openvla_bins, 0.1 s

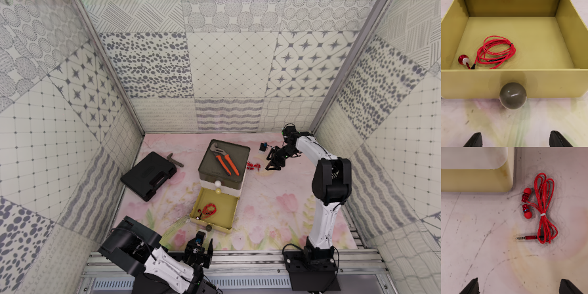R 253 87 936, -49 50 72, 26 -70 66, 65. L -66 390 744, 25 -34 91, 96 22 -19, 55. Camera 878, 0 -64 -77

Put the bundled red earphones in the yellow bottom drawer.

125 128 133 128 128 128 178 128 128 128 128 128 128 152
